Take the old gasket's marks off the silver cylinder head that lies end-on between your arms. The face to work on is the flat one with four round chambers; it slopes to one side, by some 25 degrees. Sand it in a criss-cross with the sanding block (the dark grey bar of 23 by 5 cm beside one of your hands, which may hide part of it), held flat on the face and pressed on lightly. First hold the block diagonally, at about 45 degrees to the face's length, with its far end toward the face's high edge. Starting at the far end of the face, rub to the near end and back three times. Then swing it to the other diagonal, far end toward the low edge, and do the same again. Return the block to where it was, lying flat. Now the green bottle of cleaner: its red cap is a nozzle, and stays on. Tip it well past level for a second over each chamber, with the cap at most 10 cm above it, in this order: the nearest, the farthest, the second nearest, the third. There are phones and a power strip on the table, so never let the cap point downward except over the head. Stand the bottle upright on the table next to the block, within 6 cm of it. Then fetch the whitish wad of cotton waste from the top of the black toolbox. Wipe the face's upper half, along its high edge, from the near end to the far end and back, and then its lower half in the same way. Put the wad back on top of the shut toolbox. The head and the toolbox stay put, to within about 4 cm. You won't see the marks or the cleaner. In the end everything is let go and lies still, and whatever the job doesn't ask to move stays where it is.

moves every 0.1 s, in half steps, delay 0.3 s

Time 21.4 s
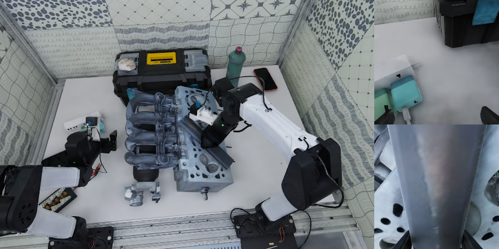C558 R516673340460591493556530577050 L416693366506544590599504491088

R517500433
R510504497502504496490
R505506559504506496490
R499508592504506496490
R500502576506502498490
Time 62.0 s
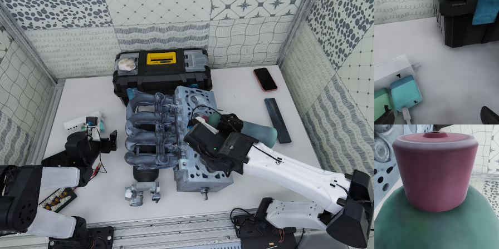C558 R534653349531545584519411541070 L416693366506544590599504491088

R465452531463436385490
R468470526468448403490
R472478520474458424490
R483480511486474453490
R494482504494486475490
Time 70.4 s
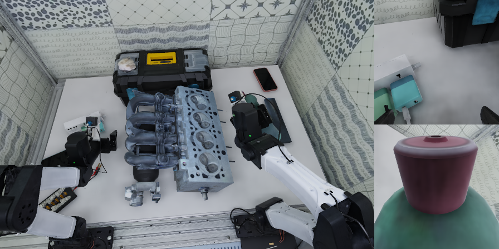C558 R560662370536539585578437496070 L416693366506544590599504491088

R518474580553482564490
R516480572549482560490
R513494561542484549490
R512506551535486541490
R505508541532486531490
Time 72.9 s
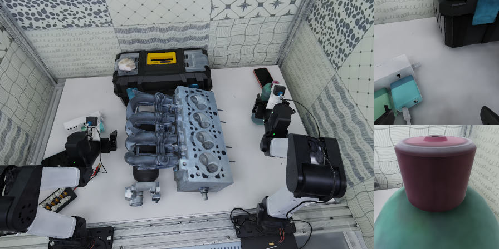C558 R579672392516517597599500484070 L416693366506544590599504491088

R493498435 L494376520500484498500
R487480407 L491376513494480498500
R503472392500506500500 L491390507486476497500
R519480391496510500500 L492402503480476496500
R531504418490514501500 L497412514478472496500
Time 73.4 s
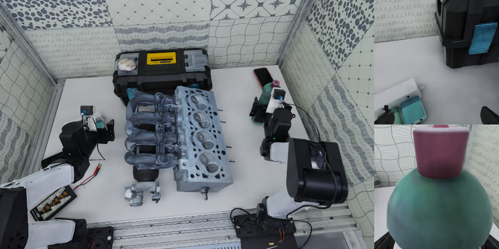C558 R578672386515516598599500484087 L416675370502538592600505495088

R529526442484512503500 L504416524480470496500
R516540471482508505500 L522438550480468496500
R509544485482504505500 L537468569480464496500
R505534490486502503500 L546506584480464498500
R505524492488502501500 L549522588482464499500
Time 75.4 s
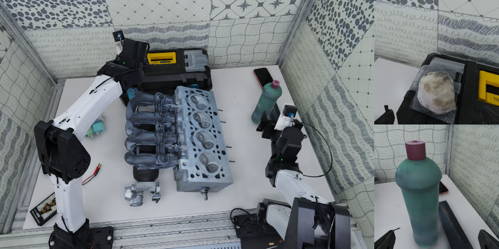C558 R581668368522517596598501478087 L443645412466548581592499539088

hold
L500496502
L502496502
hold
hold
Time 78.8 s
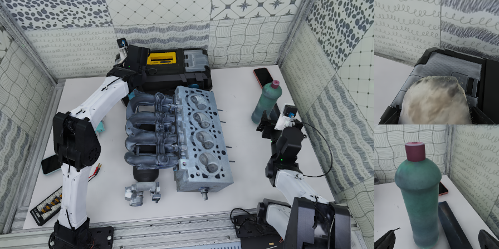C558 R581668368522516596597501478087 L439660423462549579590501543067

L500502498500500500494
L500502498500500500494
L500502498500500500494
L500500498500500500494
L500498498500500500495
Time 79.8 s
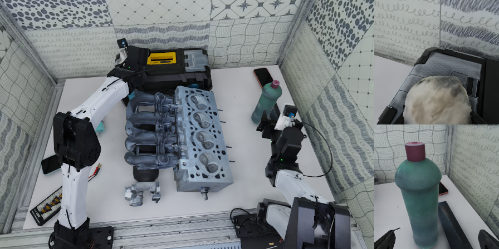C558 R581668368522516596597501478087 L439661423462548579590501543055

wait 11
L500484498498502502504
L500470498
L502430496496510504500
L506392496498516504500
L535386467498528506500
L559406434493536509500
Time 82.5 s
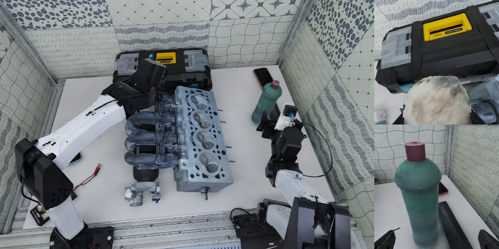C558 R581668368522516596597501478087 L468647384495559580598520491055

L606502382491542511500
L604506380491542513500
L600508379491540511500
L598506379491538509500
L583510386491532507500
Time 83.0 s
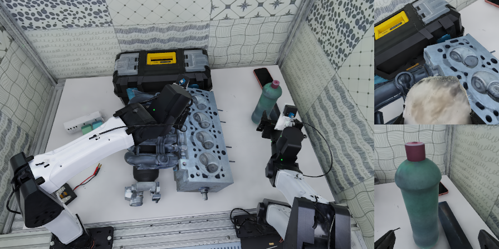C558 R581668368522516596597501478087 L491647360516563576588525461055

L571516391494528506500
L552530400494522504500
L538542403494516502500
L519550411496508502500
L512540419498504496500
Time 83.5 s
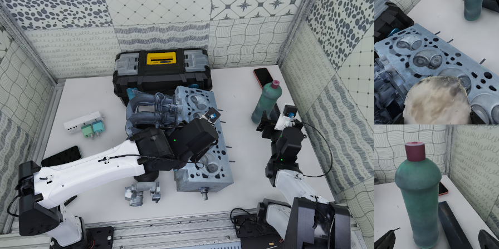C558 R581668368522516596597501478087 L507650335529569566572529437055

L509520441501500490500
L509506461503496488500
L511492485505492486500
L514486499505492486500
L512484505505492488500
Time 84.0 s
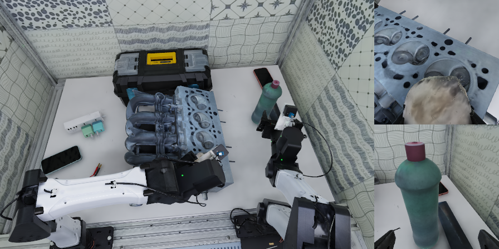C558 R581668368522516596597501478087 L508662316530575559562531428055

L512482505505494488500
L512482505507494491500
L512484505507494491500
L510486505505494492500
L508490503502496494500
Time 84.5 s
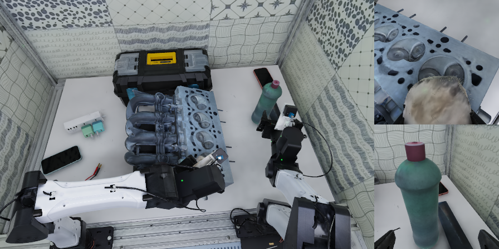C558 R581668368522516596597501478087 L509663314531575559564530429055

L506492502
L504494502
L504496500
L504496500
L504496500
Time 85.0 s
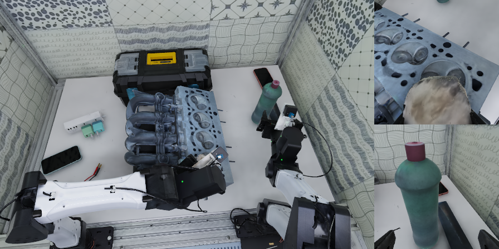C558 R581668368522516596597501478087 L509661315532572562567529431055

L504498500
hold
hold
L500504500
L500504500
L500504498
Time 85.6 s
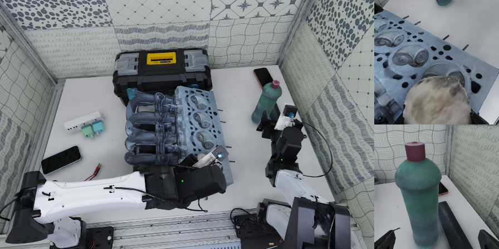C558 R581668368522516596597501478087 L510660315533572562567528432055

L500504498
L500504500
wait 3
L500504500
L494512500
L490520499
L482534499
L474544500
L472536500
L478520500
L484508501500502494500
L484508501
L486506501
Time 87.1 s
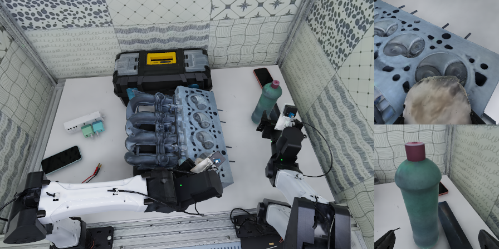C558 R581668368522516596597501478087 L508667314531572562566530431055

L486506501
L486506501
L486506501
L486506501
L488506501
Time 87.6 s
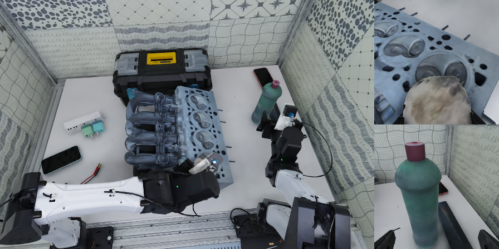C558 R581668368522516596597501478087 L508667314534571562567529431055

L488506501
L490508499
L492506499
L492506499
L492506499
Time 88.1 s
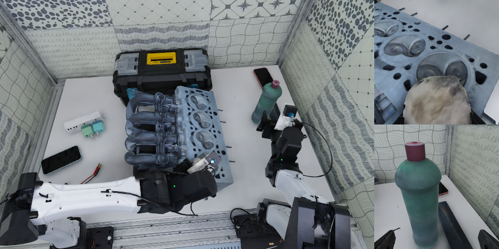C558 R581668368522516596597501478087 L507667314535571561567527431055

L492506499
L494506500
L496504500
L496504500
L496504500
L496504500
L496504500
L496504502
L496504502
L496504500
L496504500
L496504500
L496502502500498502514
L498500502500498502511
L502494502500498502507
L508490497
L510490499
L514492499
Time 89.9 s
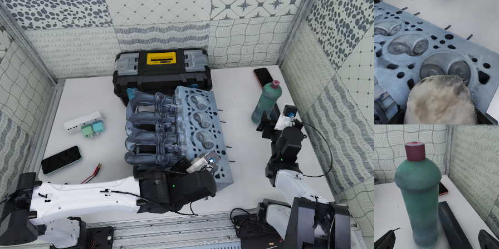C558 R581668368522516596597501478087 L506667315534571562567528432065

L518494499500502496495
L520496500500502496495
L520496500500502496494
L520496500500502494494
L516498499500502494494
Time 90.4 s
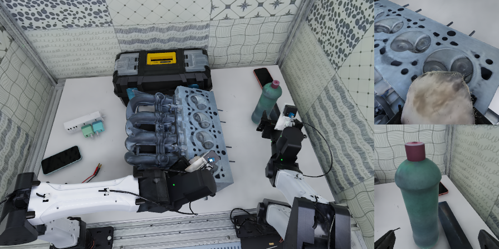C558 R581668368522516596597501478087 L505666315531572562567529432063

L514496499500502494494
L514496499500502494494
L512496499500502494495
L510494499500502496495
L508494499500502496507
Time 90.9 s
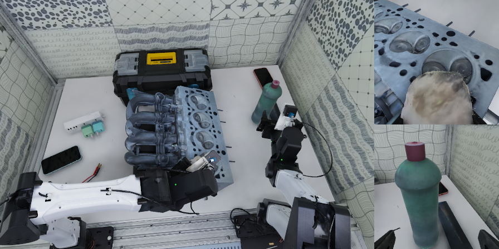C558 R581668368522516596597501478087 L505666315531573561567530432056

L508494499
L506494498
L506494498
L504494500
L504494500
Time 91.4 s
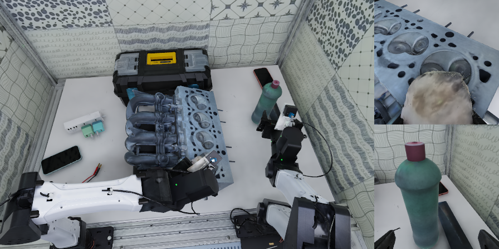C558 R581668368522516596597501478087 L506666315532572561566529431056

L502494500
L500496500
L500496502
L500496502
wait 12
L498500500500500500504
L494504500
L490510499
L488514497
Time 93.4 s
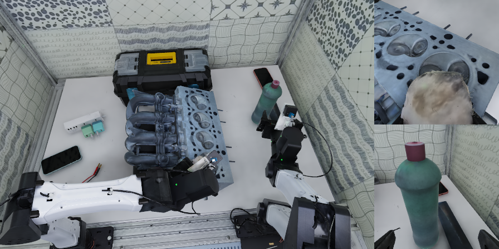C558 R581668368522516596597501478087 L507666315533572561567529431056

L484518497
L484518499
L480518528
L475520558
L474524574
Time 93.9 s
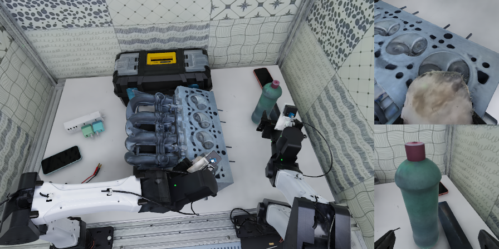C558 R581668368522516596597501478087 L506667315534571561567528431055

L471526582500500506500
L476528578499504508500
L480530571497504510500
L482532575497504510500
L486534577497506510500
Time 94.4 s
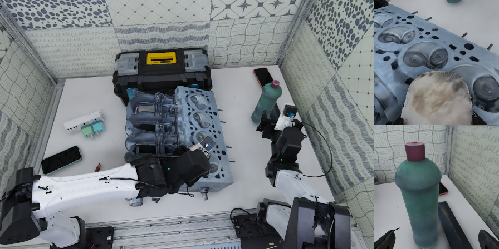C558 R581668368522516596597501478087 L504666327535570563569526432055

L488534577497504510500
L486536581495504512500
L485536583495504512500
L486538577495504512500
L486538577495504510500
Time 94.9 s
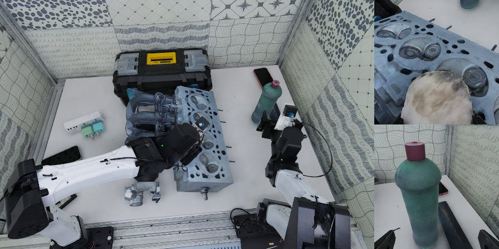C558 R581668368522516596597501478087 L502666343536569563569526432055

L486538579495504510500
L484542577495502510500
L482542581493502509500
L481544583493502511500
L482544577493502511500
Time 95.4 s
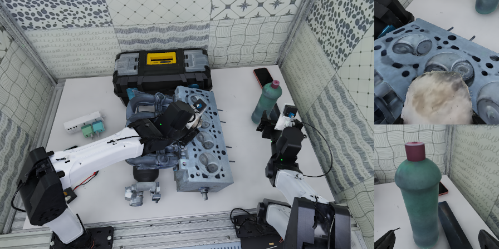C558 R581668368522516596597501478087 L500666359536569563568527432055

L480546577491502511500
L480546577491502511500
L480546573489502511500
L478550571489502509500
L479554565489502509500
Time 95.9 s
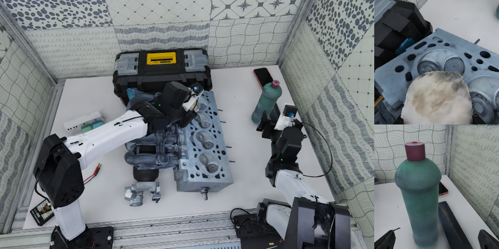C558 R581668368522516596597501478087 L499666376536568564569527433055

L488560519489502509500
L500566472489502511500
L506566428487502511500
L500564402485500511500
L496562393483500513500
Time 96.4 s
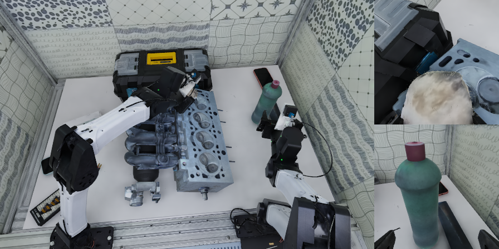C558 R581668368522516596597501478087 L497666389536567565568528433055

L491562391481498513500
L488560393481496513500
L484558400483494513500
L484560396483496515500
L484558394483496515500
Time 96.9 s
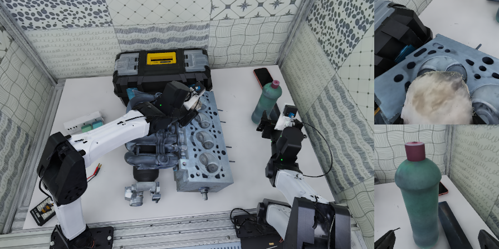C558 R581668368522516596597501478087 L501667375538565565567529432055

L482558400483494515500
L480558398485494515500
L478558396485494515500
L476556402485494515500
L476556400485494515500
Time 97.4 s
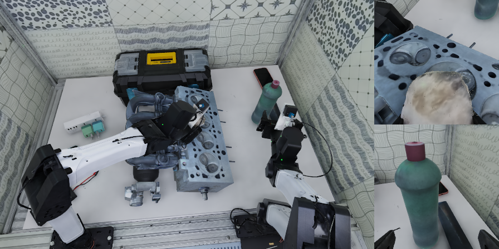C558 R581668368522516596597501478087 L503668359539566565567528431055

L474556400485494517500
L473552404487494517500
L474550402487494517500
L474550402487492517500
L471552407489492517500
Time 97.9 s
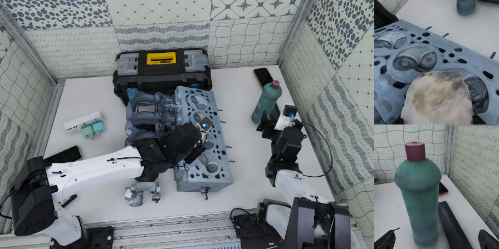C558 R581668368522516596597501478087 L506668342540566564567527431055

L469550405489492517500
L467550405491492515500
L465552411491492517500
L470556417491492517500
L478558424490492519500
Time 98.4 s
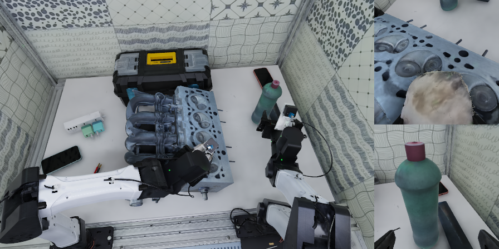C558 R581668368522516596597501478087 L508668324540566563567526430055

L499570456490492519500
L521582486492492519500
L535590511492492519500
L538596521492494519500
L540598529492496519500
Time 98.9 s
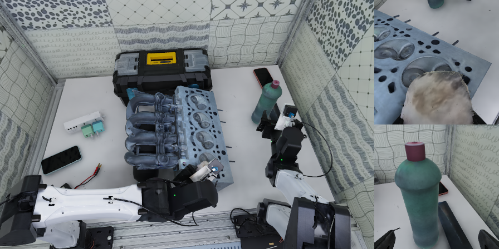C558 R581668368522516596597501478087 L512669311541566563567525430055

L538598533490498519500
L508584551490498519500
L473574566490500521500
L452564570490500521500
L450564580492500523500
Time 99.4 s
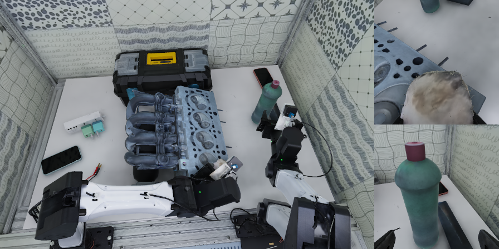C558 R581668368522516596597501478087 L525675316540566564569525432055

L452566580492500523500
L456566573492502523500
L458568577492502523500
L462570579490502525500
L464572575490500523500
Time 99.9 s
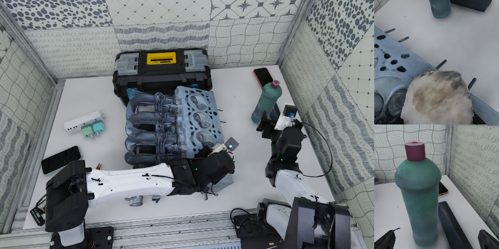C558 R581668368522516596597501478087 L524675331540565564570524432055

L464574577490500523500
L464574577490502523500
L464574571488502523500
L464574575488502523500
L462574577488500523500
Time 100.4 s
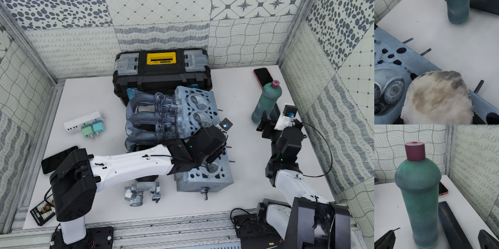C558 R581668368522516596597501478087 L522675348540565565570525432055

L464574571486500521500
L464574573486500521500
L462578575486502521500
L464578569486502521500
L464576571484500519500
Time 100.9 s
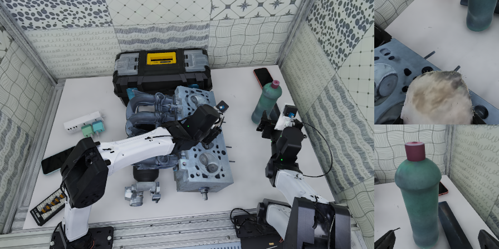C558 R581668368522516596597501478087 L520675365539565565569526433055

L462580573484500521500
L462582569484500519500
L463582567484500519500
L463582563482500519500
L473586516482500519500
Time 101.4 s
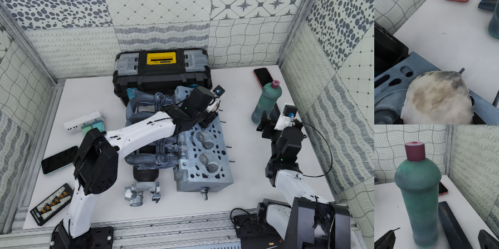C558 R581668368522516596597501478087 L518675382539565566569527433055

L481586466482500519500
L484588421480500519500
L482586396480498519500
L485580388476498520500
L485580384476496520500
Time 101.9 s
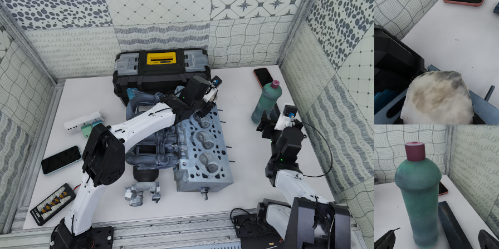C558 R581668368522516596597501478087 L517676391539563567569528433055

L481582386478496520500
L474580394478496520500
L474578392478496520500
L472578391480494521500
L470578393480494521500
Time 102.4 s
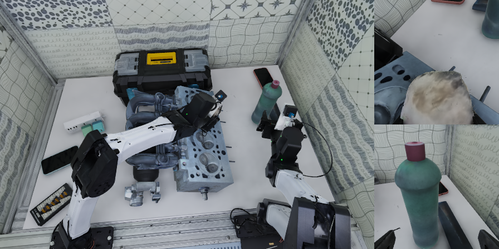C558 R581668368522516596597501478087 L520676375540563567568528432055

L473574390480494521500
L473574390480494521500
L470572397480494521500
L468572395480494521500
L466570393482494521500
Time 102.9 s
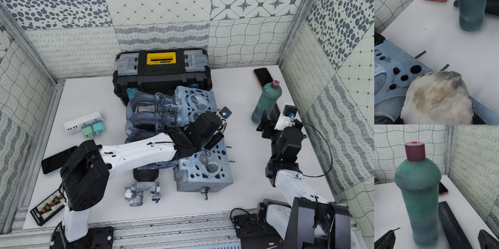C558 R581668368522516596597501478087 L523676358541563566568528432055

L464570397482494523500
L466568395484494523500
L464566395484494523500
L462566403484494523500
L461564407486494523500
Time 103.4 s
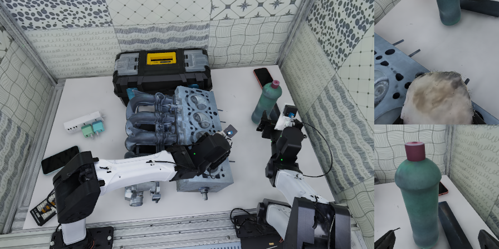C558 R581668368522516596597501478087 L525677341542564565568526431055

L458564416486492523500
L456564426488492523500
L455564434488494523500
L454560446488494525500
L454560452488494525500
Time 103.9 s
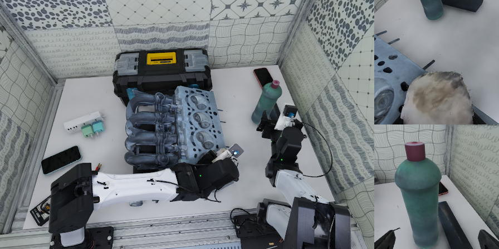C558 R582668368522516596597501478087 L528677325542564564568525431055

L455558458490496525500
L455558460490496525500
L457558462488496525500
L457558462488498525500
L457558462488498525500
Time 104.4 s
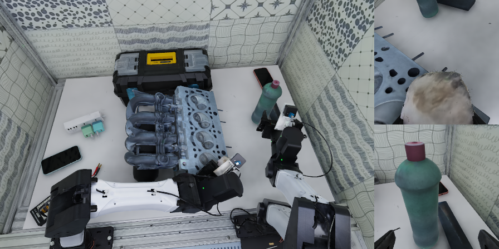C558 R581668368522516596597501478087 L528677318542564565569524432055

L457558466490498525500
L456558472488498525500
L458558477488498525500
L457558481488500525500
L457558481490500527500
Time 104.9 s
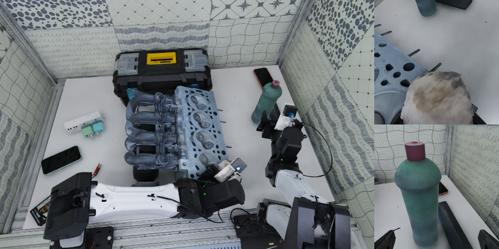C558 R581668368522516596597501478087 L528676315541564565570524432055

L500500500500500500500
hold
hold
hold
L498504500
L498504500
L498504500
L498502500
hold
L498504500
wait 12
L496488502
L494476506
L485438515502496500500
L480400525502492496500
L468364546505486490500
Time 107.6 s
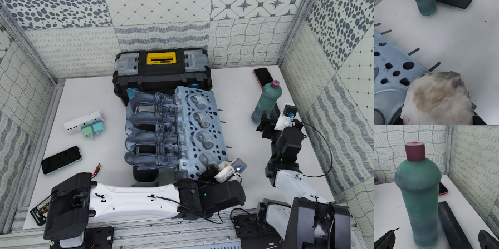C558 R582668368522516596597501478087 L528676314541565565570524432055

L457336567507478483500
L432344593512468479500
L415368608514462479500
L398404622516456481500
L393422630518452481500
